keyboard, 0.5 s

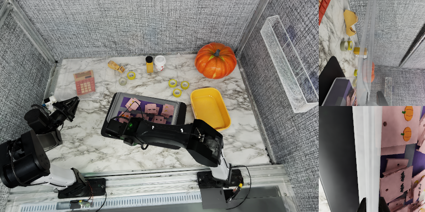R -91 804 316, 3 85 52, 20 -51 83, 11. L -382 735 428, 50 9 86, 3 -100 9, 13. Camera 889, 0 88 48, 100 0 0

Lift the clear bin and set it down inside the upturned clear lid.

R> d36 r60 s9 q15 x11 L> x13
